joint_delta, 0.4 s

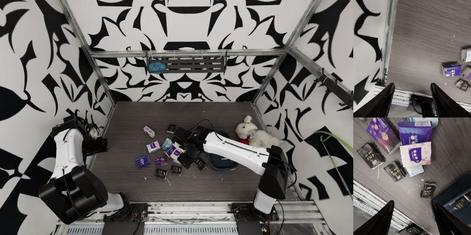R joints 56 107 92 -68 1 7, 217 4 125, 8 7 -99, 74 -67 1, 70. L joints 33 86 76 -72 3 19, 244 453 161, 14 2 -99, 25 -97 1, 67. Camera -54 65 801, 63 0 -78, 0 -100 0

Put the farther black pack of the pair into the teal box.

R567578615480492471501 L500500500500500500501
